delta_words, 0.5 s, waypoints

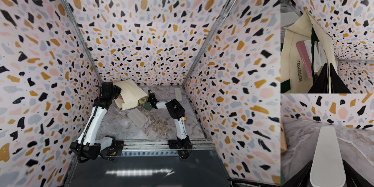R 120 842 654, -15 48 86, 98 -5 20, 74. L -172 529 489, 17 45 87, 52 -80 31, 5. Camera 885, 1 77 64, 100 -1 0

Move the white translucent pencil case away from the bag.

R right 2 down 23 near 7 tipnear 20 cw 2 tipright 2 close 3 L right 0 close 5
